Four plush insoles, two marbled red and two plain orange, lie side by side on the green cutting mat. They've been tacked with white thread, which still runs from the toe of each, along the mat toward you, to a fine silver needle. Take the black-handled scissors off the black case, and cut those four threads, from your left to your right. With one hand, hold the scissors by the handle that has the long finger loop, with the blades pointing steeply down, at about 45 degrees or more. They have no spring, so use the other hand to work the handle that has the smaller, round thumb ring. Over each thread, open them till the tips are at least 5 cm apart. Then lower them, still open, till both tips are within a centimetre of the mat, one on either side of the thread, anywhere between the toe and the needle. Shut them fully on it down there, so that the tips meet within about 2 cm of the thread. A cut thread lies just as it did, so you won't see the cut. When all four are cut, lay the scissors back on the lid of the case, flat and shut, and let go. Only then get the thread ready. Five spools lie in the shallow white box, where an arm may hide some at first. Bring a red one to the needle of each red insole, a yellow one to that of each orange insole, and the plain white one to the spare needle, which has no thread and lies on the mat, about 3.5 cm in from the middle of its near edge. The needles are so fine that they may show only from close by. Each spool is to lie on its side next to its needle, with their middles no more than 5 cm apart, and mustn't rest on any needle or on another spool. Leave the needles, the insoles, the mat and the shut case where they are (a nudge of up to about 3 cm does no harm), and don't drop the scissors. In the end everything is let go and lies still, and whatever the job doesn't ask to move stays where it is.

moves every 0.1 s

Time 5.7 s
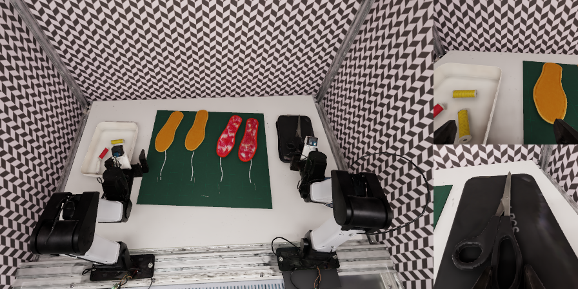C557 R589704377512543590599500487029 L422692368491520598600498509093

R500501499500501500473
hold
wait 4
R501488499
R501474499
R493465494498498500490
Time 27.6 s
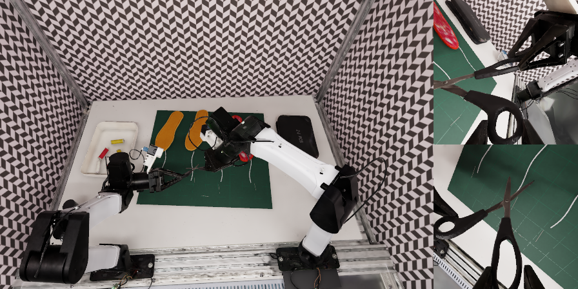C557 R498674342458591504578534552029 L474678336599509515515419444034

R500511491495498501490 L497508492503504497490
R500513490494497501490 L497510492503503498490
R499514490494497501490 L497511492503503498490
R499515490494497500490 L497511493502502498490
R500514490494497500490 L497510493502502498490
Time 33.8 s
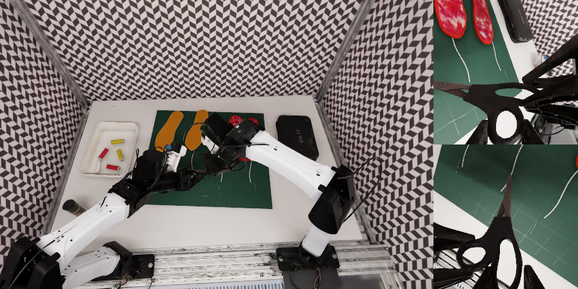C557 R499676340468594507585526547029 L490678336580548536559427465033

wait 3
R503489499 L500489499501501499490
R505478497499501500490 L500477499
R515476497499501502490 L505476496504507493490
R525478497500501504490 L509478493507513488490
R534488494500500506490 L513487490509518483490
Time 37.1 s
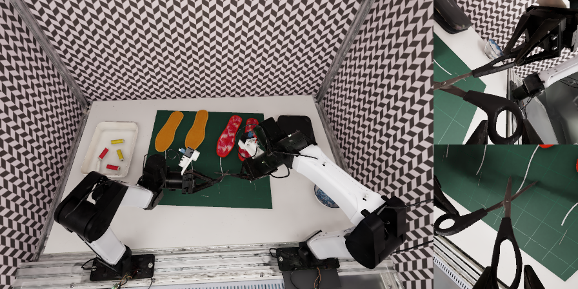C557 R526679337455589507581538544029 L500683333600507498504420440033

L500498501
hold
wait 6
R501500499499502498490 L503501501499497504490
R501500499500502498490 L505503502497494507490
R502499498500503497490 L509501502495492511490
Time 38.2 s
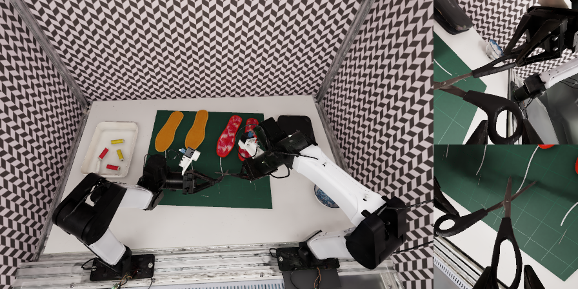C557 R526679337455589508582537544029 L501683333600509500507420440033

R503498498500504496490 L511501502495490513490
R503497498500504496490 L513500503495489515490
R503496499500505496490 L514500504494488516490
R503496499500505495490 L515500505494486518490
R502496499500505495490 L515500506493485519490
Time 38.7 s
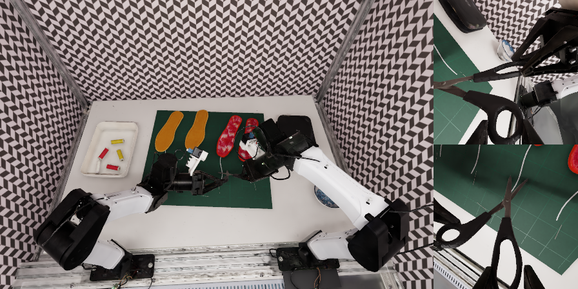C557 R527678336460591510585533542029 L507681332597523510525421444033

R501496500500505495490 L516500506493484520490
R500496500501505495490 L514500506494484520490
R499497500500504497490 L509501506495486517490
R498497501500503498490 L505501505495488514490
R497497501500503499490 L503500505496490512490
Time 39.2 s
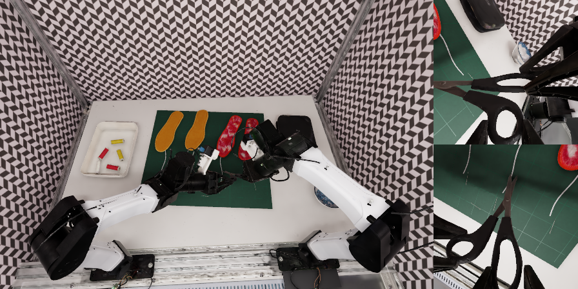C557 R528678336465593512588528539029 L514680333590539520544424451033

R497496501 L502500505496491510490
R497496501500502499490 L502499505497492509490
R497496502 L502498505498493507490
R498496502 L503497504498494507490
R498496501501502500490 L504496504498495506490
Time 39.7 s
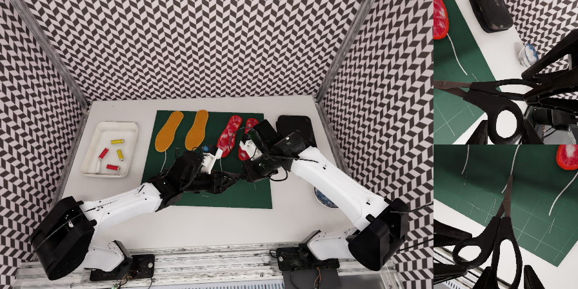C557 R528677336467593512589527538029 L516679333586545524551427455033

R499497501 L503497503499496505490
R499498501 L502498503499497504490
R500498501 L501498503499498503490
R500498502 L501498503499498502490
R500498502 L501498503
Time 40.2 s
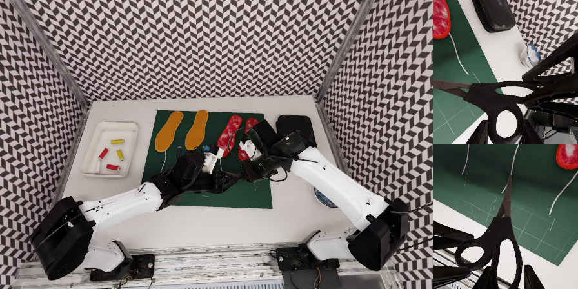C557 R528677335467594513589526537029 L517679333585547525553427456033

R500498502 L501498503
R500498502 L501498503
R500499502 L500499503
L499499502
L499499502
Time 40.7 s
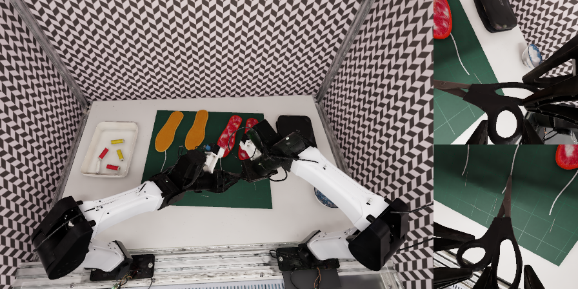C557 R527677336467593513589527536029 L517678334584549525555428457033

L499499502
hold
R502488498500499500490 L500488500500500499490
R504477496499498500490 L500476500500501499490
R513477494499498502490 L504476497502507493490
R521484491498497504490 L505482492503513488490
R526496487496496506490 L507494488503519484490
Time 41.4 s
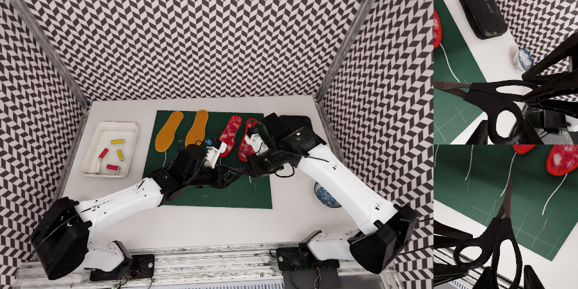C557 R531671337466593516589527536029 L519672335586545524551427454033

R530501486496497506490 L508500487503522482490
R531509485495497505490 L510508488503524482490
R531511484495496505490 L510511488503524482490
R530511486496496505490 L508512490504524481490
R527510486496495505490 L506511490504523482490
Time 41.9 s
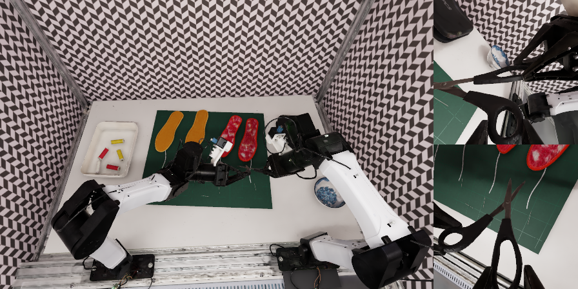C557 R546670337459590518588534533029 L525673335598521502518421442033

R518509487496494504490 L502509489503519486490
R511512488496495503490 L500512489502515490490
R508515489496495503490 L499514488501513493490
R507517489496496503490 L499517488501512494490
R504514490497495502490 L497513489501510495490
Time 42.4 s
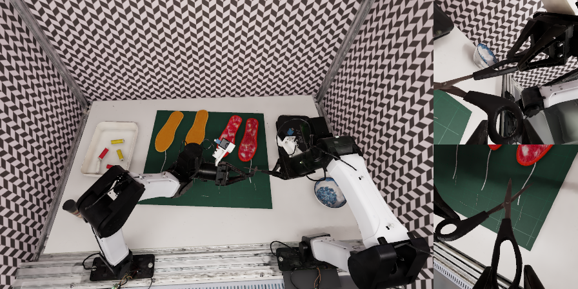C557 R552673336457589517588537531029 L527677336599510491502420440033

R500513491497495501490 L496512489502508497490
R498513491497496501490 L495511489502507498490
R498515490496496501490 L495513489501506499490
R498517490496496501490 L495515489501505499490
R498517490496496501490 L495515489501505500490
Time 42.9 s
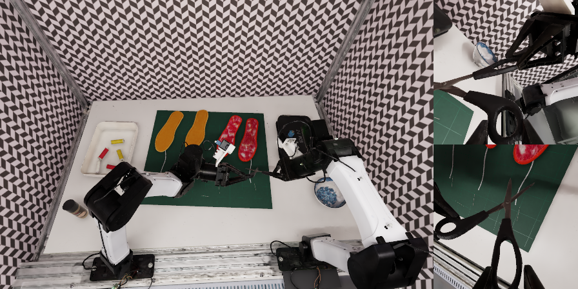C557 R552675336457588518588537531029 L527680336599508489500420440033

R498516490496496501490 L494514489501505500490
R498512490496496501490 L494510490501505500490
R498510490496496501490 L494508489501505499490
R498509490496496501490 L494507488501505499490
R498509490496496501490 L494507489501505499490
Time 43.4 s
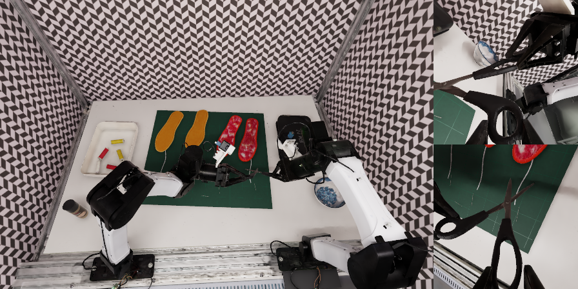C557 R552677336456588518588537531029 L527681336599508489499420440033

R498509489496496501490 L493507489501504500490
R499508490496496500490 L495506490501504500490
R500506491497497500490 L497504492501504500490
R501503493497498499490 L498502494502503500490
R501503495 L499501496
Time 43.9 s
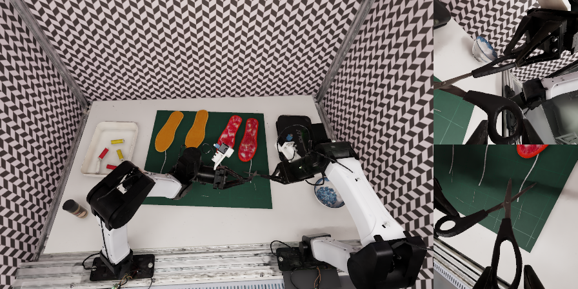C557 R552678335455588515586539533029 L526682334599508486498420440033

R501502496 L500500497
R501502497
R501501498
hold
hold
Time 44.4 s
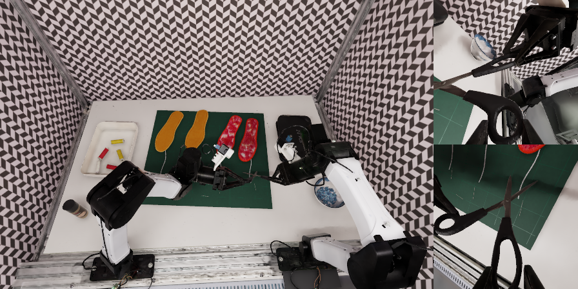C557 R552679334455588513586539533029 L525683333598508485497421439033

hold
hold
R501500500500502498490 L504501501498496505490
R501499500500503497490 L507503501497492510490
R501497499500505496490 L512501501497489514490
R501495500501506496490 L514499503497486517490
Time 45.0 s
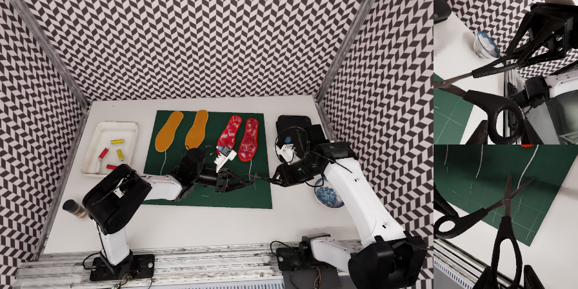C557 R552679332457590512587537533029 L527683332598513487502421439033

R501494502502507495490 L516498504496484519490
R500493503503507495490 L516498505495482520490
R500493504503507496490 L517498506495481521490
R499493505503507496490 L516498507495482520490
R498494507504506498490 L510499508496484517490
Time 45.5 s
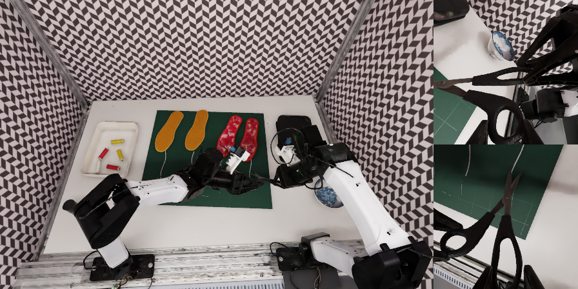C557 R553678331467593513592529526029 L536681330594533500527424441033

R497494507504504499490 L506499508496486514490
R496494507504503500490 L503499508496487512490
R496493508505503500490 L503498508497488510490
R496493508505502500490 L502497508497489509490
R496493508505502501490 L502496508497490507490
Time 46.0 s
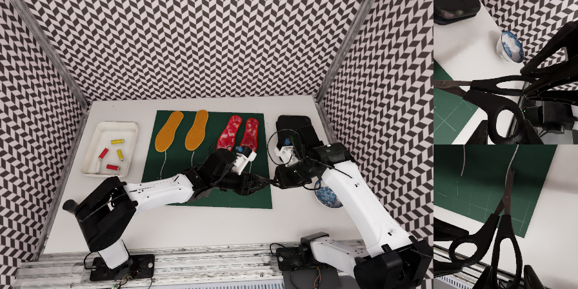C557 R553678330470595513594526523029 L540680330590543506538427444033

R496492508505502501490 L503494508497490506490
R496492508505501501490 L504493508498491505490
R497492508505501501490 L503493508498492503490
R497493508505501501490 L501494508498493502490
R498494508505501501490 L501495508498494501490
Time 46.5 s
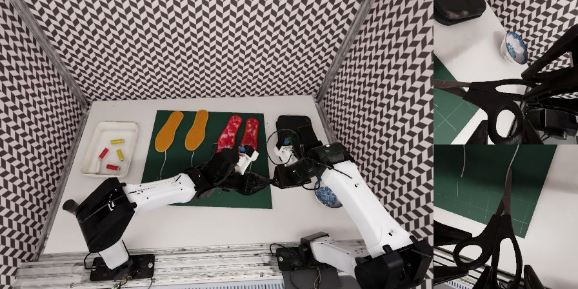C557 R553678330471595514594525523029 L541680330588546509543428445033

R498494507505501502490 L500495507498494501490
R498494507505501502490 L500495507497494501490
R498494507504501502490 L500495507497494501490
R498495506504501502490 L500496506497495501490
R498496505 L500497505497496500490
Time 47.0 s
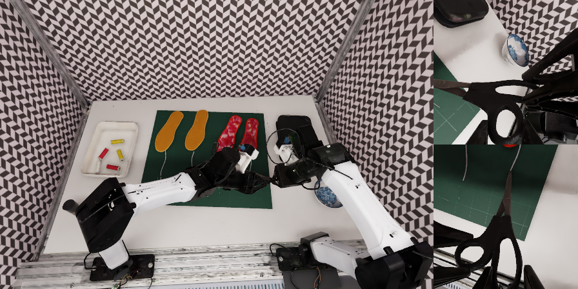C557 R552677331471594517594525524029 L541679331587547511545429446033

R499497503 L499498504498497500490
R499499502 L499499502
hold
hold
hold
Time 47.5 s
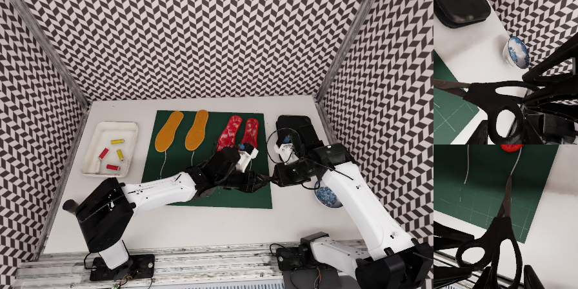C557 R552677332470594519594525524029 L541678332587547512546428449033

hold
L499500500500500500521
L499500500500500500521
L499500500501500500519
R500501497
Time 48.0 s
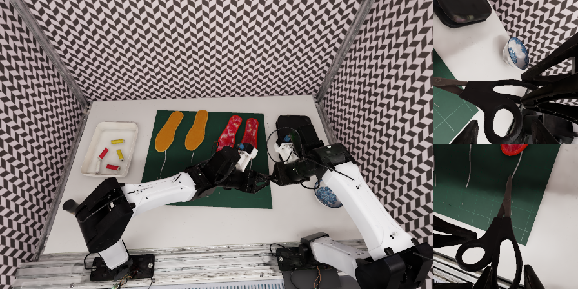C557 R551676333469593520594526523029 L541678332587547512547427450052

R501501496
R501501496 L500502500
R505495496 L500495500
R509490497 L500488500
R516484498 L500478500
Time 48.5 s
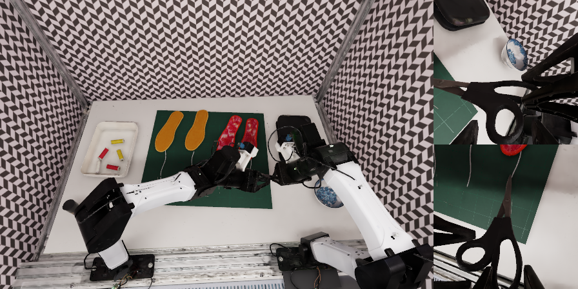C557 R553674333469593520594526523029 L542676332588546513546427449052

R523483499 L499471499
R527485499499498498490 L485482501500498504500
R529488498498497498490 L472498502499496508500
R520495501504499497490 L460513504499494512500
R510501505510502496490 L453523507498493514500
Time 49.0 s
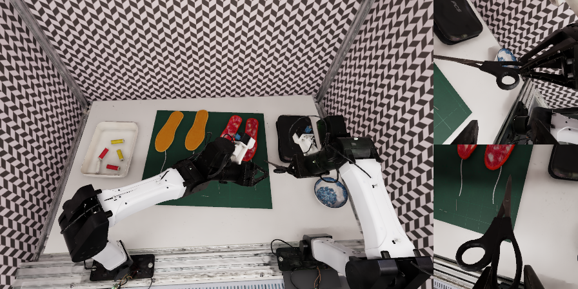C557 R563667336471592527595524519029 L536664333588545517547429447052

R501507509516504495490 L449530508498492516500
R499510515520508494490 L449530507498492516500
R499512524522512494490 L450529505498493515500
R500512533523515494490 L450527505498493515500
R501512540525516494490 L450527505498493515500
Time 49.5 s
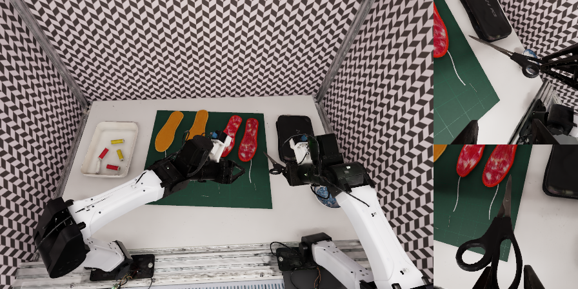C557 R560672338477585548597516519029 L518666337580553528560436452052

R502510544527518494490 L450528505498493515500
R503509548529518494490 L449529504497493515500
R503507550531519495490 L449529503497493516500
R505505554532519495490 L450528503497493516500
R506502556532519496490 L450528502497493515500
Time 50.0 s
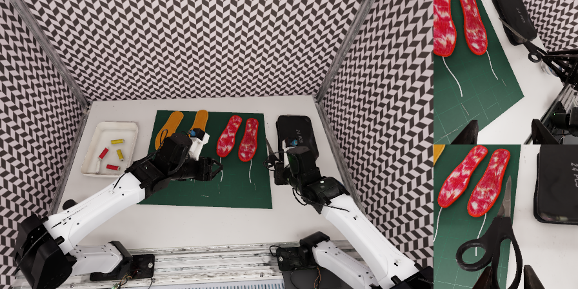C557 R558683349490571570600505508029 L501667341570561538571444458052

R513500557531518497490 L449529501496493515500
R519499555530516497490 L449529501496493515500
R527496549528513498490 L450528501496494515500
R533494544526511498490 L451528500496494515500
R538491537523508498490 L450528500495494515500
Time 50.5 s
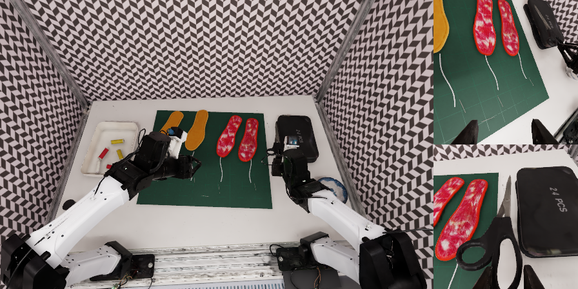C557 R566691364504554584600502494029 L483669344558567547581454465052

R537491531520504498490 L451528499495494514500
R536492526517501498490 L451527499495494514500
R534494523515499498490 L452527498495494514500
R533497521513498498490 L452526498495494514500
R532499519512497498490 L453526498494494513500
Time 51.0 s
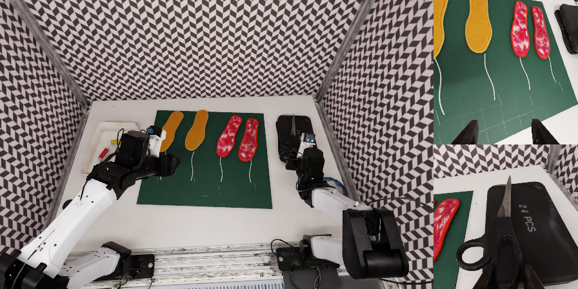C557 R582694373509545589599504488029 L465671348544571554590464474052

R527504517510497497490 L452526497494495513500
R522508514509496497490 L453526497494495513500
R512511510508496497490 L454526496494495512500
R506513506507497497490 L455525496494495512500
R501514504506498497490 L456524497494495511500
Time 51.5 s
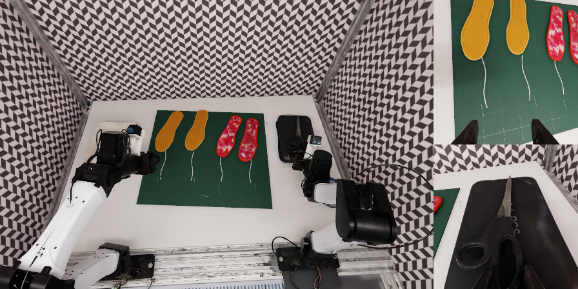C557 R589701376506544590599505491029 L448673351530575559595475483052

R501514504506499497490 L456523497494495511500
R502507503505500497490 L457524497494495511500
R502504499503500498490 L457524497494495510500
R502502497 L457525497494495510500
R502502496 L458524499494495509500
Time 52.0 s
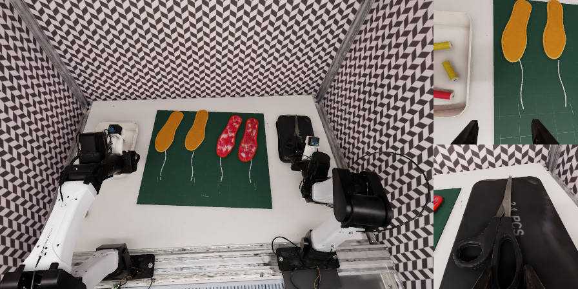C557 R589704378505540591600505493029 L428675353513576563599488494052

R502502497 L472523498493497507500
R503502496502501498490 L476523500494498506500
R503502498 L478521500494498505500
R503501499 L475520500495497505500
R502501500 L481520499495498503500
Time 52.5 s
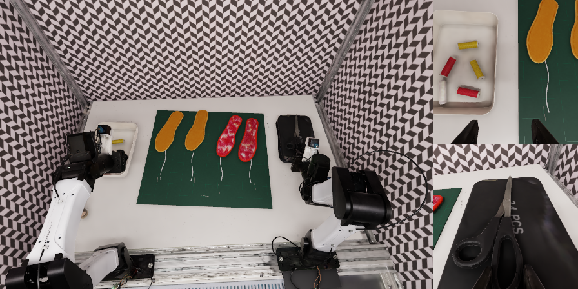C557 R589704377505539592600504493029 L418677354503577564600496500052

R502501499 L485519499495499503500
L488519499494499502500
L488521498494498502500
L489520498494498501500
L489518498495498501500
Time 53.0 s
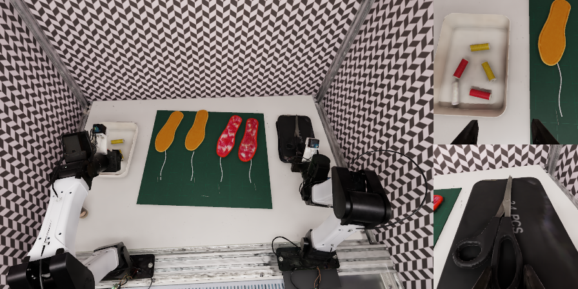C557 R589704377505538592600504493029 L413677355499576564600499502052

L490519498494498501500
L490520497494498501500
L492520497494499500500
L494519496494499500500
L497519496494500499500
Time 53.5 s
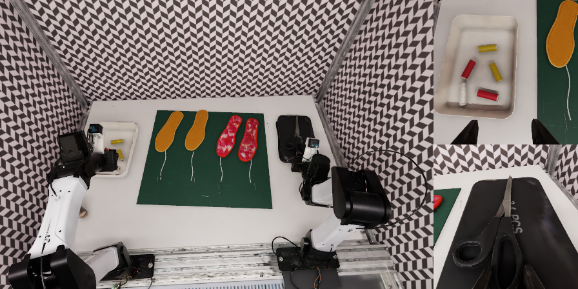C557 R589704377505538592600503493029 L410677355496576565600502504052

L499519496494500499500
L500519495494500498500
L500519495493500498500
L500517495494500498500
L501511496496500499500
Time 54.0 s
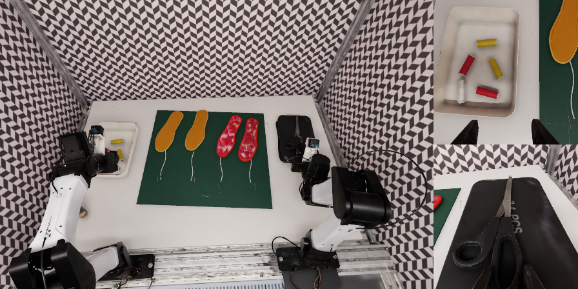C557 R589704377505538592600503493029 L409681355496578562600501504052

L501506496
L501502498
hold
hold
hold
hold
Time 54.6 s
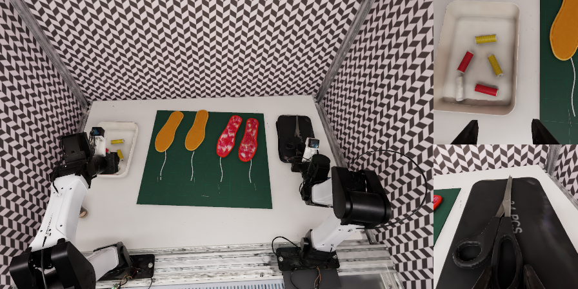C557 R589704377505538592600503493029 L410682354497579561600501504052

hold
hold
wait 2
R500500500499500500514
R500500500499500500510
R500500500499500500509
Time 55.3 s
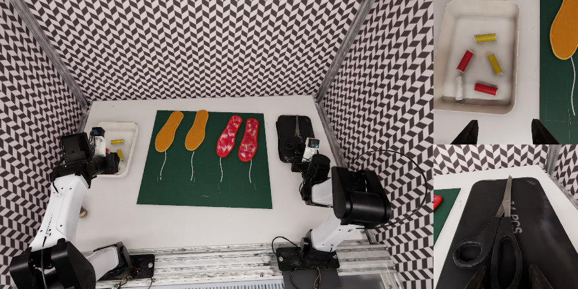C557 R589704377506538592600503493039 L410682354497580560600501504052

hold
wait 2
R499495490
R498489481
R497483472 L493505510497504500485
R496483469 L486511518494508501485
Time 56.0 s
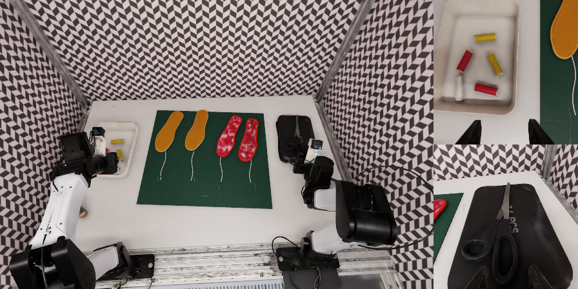C557 R589698372507536593600503492038 L409684355498581559600501503043

R497481471 L478515527491512502491
R499481474495499501500 L478515529491515503500
R499481476494499501500 L479514530491517503500
R498483479492498501500 L480515528491518503500
R496494487492497501500 L480517527490518503500
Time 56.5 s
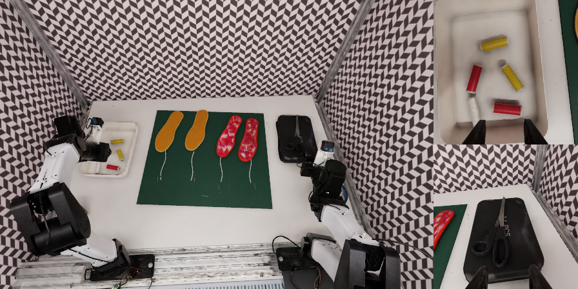C557 R591684364509533594599502489038 L397691368503588547599503487038

R496502494493497502500 L481518524489517502500
R495511497493497502500 L489512514491513501500
R495509499495497501500 L491512510492512501500
R496503501498497501500 L492511508492511500500
R496500502499497500500 L489512511492510500500
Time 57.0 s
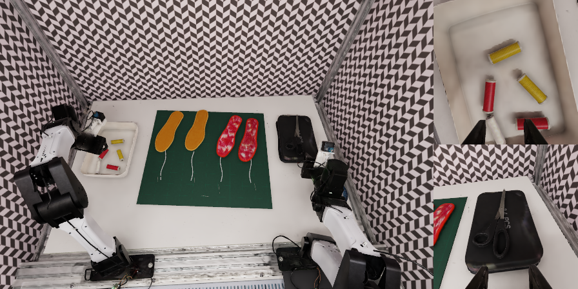C557 R591686362508539592599503490038 L390696377507592538596505472038

R497498502 L492511507493508499500
R498497503 L496510502493507499500
R499496502 L497508501493506499500
R499498501 L496507503494505499500
L496509502494505499500
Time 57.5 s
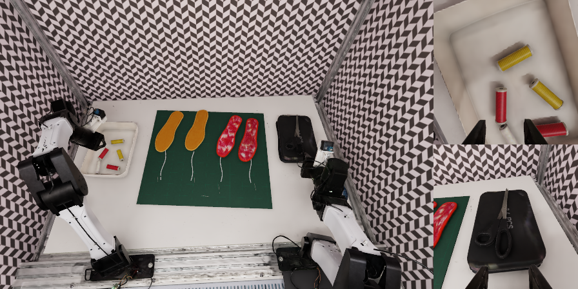C557 R590686362506539592600503492038 L387698381509594532593504464038

L497510499494504499500
L496509499494504499500
L496508500494503499500
L496507500495503500500
L498507497496501500500
